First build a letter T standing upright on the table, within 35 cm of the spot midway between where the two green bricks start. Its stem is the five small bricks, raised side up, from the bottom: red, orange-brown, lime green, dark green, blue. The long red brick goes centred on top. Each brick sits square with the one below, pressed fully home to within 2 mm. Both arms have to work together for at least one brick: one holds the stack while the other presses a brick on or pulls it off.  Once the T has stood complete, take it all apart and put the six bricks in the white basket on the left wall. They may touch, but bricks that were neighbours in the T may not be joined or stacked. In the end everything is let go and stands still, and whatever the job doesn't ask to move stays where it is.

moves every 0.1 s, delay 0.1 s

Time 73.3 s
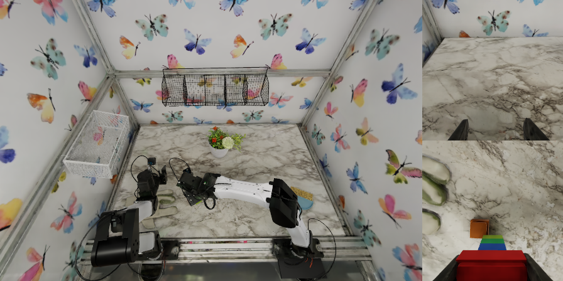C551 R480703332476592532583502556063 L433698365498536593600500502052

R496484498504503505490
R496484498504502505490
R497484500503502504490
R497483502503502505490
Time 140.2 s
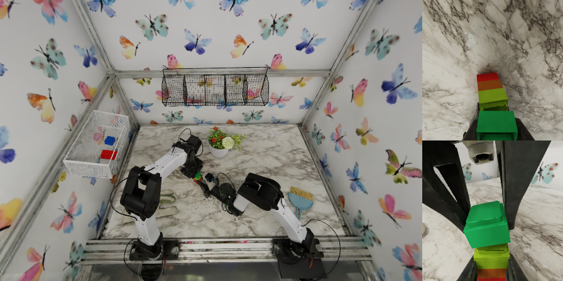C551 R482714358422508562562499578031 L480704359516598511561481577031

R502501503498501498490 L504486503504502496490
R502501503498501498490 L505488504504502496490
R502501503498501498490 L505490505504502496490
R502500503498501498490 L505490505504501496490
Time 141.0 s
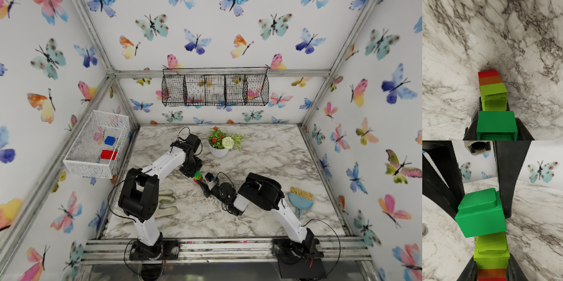C551 R482714359422510562563499578031 L480701359517598512561480577031

L503497503502501498490
L502500502
hold
hold
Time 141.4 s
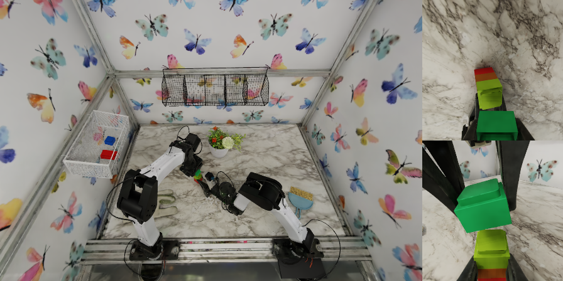C551 R482714359423511563563499578031 L481700360519597514561477575031

hold
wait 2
R500500499500500499524 L495493502501501500490
R500500499500500499524 L492485505503502500490
R500499500500500500520 L478464515509507501490
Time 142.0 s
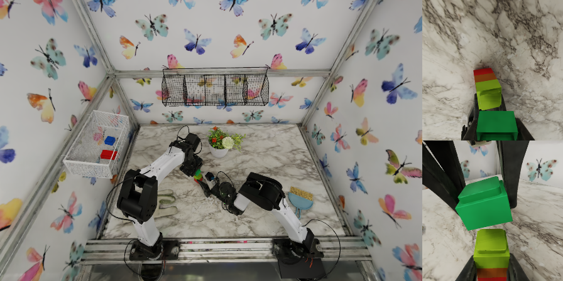C551 R483715359423513563563499577042 L480699360520597515562476575031

R496489501503499503500 L468445523514512501490
R495484501504499505500 L455430526519517503490
R495485501504499505500 L448426524521521506490
R494486501503499504500 L444428513521524511490
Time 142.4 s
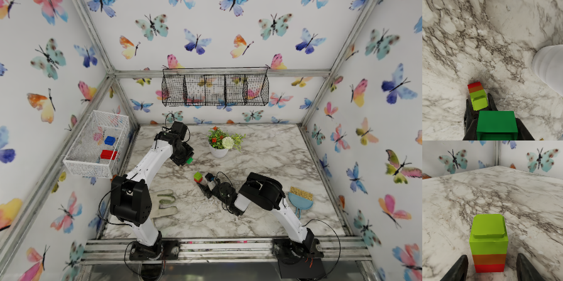C551 R484718359424517563564499577053 L469681370521593530567464565031

R495489501502499503500 L444431506520525514490
R495495500499499499500 L444433496520525517490
R495500499496499496500 L444432491520525520490
R495504499494499493500 L445431482520525524490
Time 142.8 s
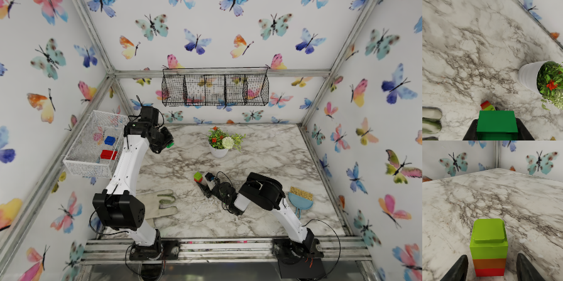C551 R483717359424517563564499577053 L445654373516584552583461539031

R495507498493499492500 L448430476520524527490
R496508498493499493500 L450434469518523530490
R498510497494499493500 L451438465516522532490
R498508498495499495500 L446453471510519534490
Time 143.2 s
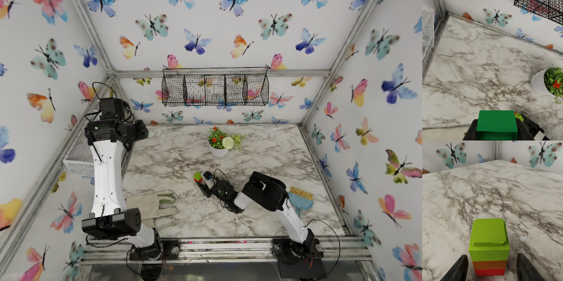C551 R483718359425524562564498577053 L428633366504574567595477520031

R497503498497499497500 L441466479505516534490
R496499499 L437488490498513532490
R496497499 L434505501492511529490
R496495499 L446529507483508520490
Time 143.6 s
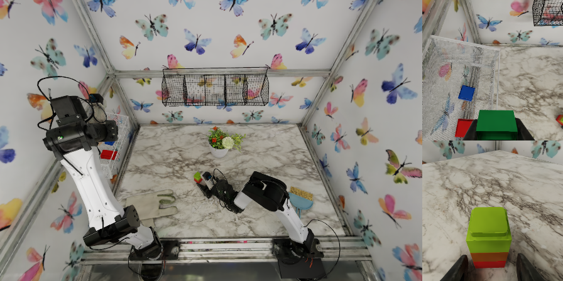C551 R483721359426529561563498577053 L406619357485566573599510511031

R496495499 L457542509478505514490
R498497499 L472551506475501508490
L478553503474497505490
L483551502477496503490
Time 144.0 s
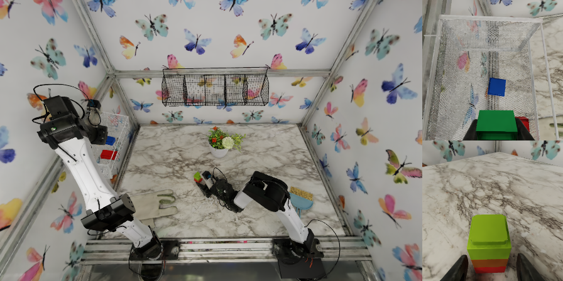C551 R483719359426528561564498577053 L393630358478577559597524504031

L485550502478495502490
L487542502483496501490
L489531502487497501490
L493521503492498501490
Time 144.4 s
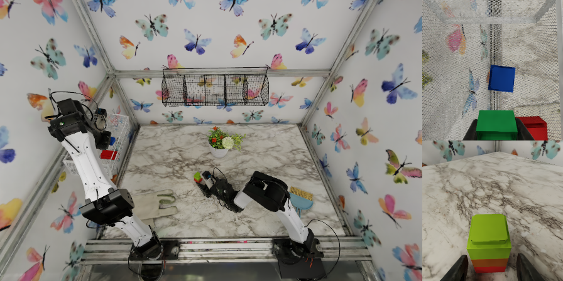C551 R483719359426528561564499577053 L390642358475587543597526503031

L495515503495499501490
L497513504496499500516
L498510505497500500516
L498509505497500500514
